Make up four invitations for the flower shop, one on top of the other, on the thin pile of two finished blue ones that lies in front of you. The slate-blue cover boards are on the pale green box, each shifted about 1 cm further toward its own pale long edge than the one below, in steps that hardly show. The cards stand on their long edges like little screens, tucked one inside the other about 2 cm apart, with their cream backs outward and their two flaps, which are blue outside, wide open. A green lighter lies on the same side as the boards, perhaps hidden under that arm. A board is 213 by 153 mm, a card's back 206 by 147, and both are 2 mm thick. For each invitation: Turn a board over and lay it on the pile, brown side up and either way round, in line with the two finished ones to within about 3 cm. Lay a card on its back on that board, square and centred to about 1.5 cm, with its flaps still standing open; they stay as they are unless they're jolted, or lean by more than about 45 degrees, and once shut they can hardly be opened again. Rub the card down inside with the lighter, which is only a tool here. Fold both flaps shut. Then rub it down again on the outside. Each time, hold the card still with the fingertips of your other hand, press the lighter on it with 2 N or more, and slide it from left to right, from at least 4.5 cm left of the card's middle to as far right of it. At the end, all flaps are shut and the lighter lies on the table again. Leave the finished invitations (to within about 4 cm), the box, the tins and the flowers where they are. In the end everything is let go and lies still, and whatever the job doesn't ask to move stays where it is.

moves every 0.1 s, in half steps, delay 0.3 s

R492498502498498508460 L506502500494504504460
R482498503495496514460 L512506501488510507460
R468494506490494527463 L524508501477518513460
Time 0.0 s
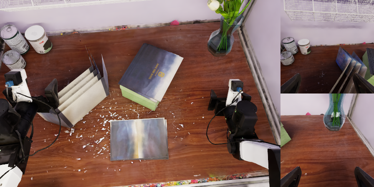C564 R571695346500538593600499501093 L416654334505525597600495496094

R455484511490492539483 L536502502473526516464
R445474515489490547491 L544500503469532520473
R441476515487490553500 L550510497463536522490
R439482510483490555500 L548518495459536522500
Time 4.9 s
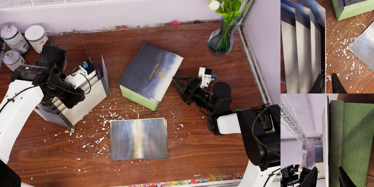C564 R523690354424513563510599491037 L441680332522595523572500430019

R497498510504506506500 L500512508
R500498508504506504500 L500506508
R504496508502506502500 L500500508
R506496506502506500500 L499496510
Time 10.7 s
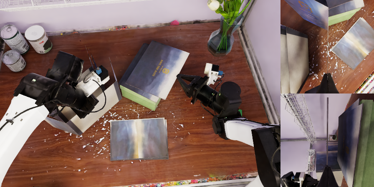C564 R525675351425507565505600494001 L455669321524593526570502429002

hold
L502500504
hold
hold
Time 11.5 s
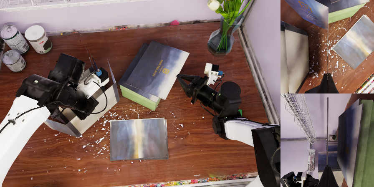C564 R525675351425508565505600495001 L455670321522594526572503430002

R500486496506502494499
R500474492513502489499
R499456482521504477499
R498450474528506468499
R496456470530508462499
R492470465529508458499
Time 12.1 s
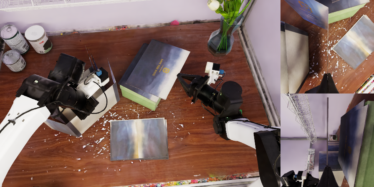C564 R525671350425506566508600499001 L455670321522594526572503430002

R492490463525510453499
R494502464523512451499
R494506462523512451499
R494508462523512451499
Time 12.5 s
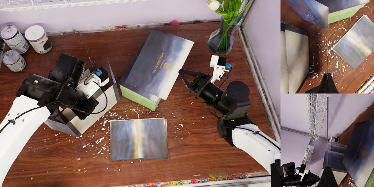C564 R524658345427503568523595521001 L455670321522594526572503430002

R492514459523512449499
R492518459523512449499
R491522457523512447499
R492526459521512447499
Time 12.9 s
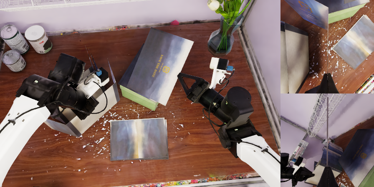C564 R522652337430506571543583536001 L455670321522594526572503430002

R493528457521512447499
R493532457521512447499
R493538457523514445499
R491540457523514445499
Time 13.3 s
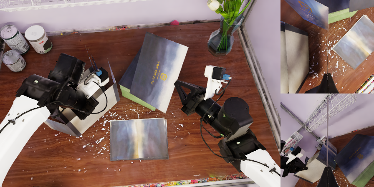C564 R519649329433508573560564548001 L455670321522594526572503430002

R492544459523514443499
R494544462523514443499
R496546462523514443499
R494548462523514443499
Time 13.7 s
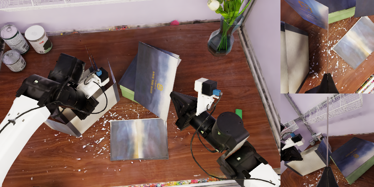C564 R515650320435512575572541556001 L455670321522594526572503430002

R494550464523514443499
R494550464523516443499
R496554466523516443499
R496554466523514443499
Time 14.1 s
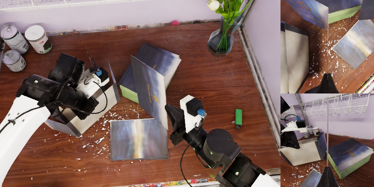C564 R512653311439515578579514560001 L455670321522594526572503430002

R498556470523514443499
R496560472524514441499
R494564472524514441499
R494564472526512441499
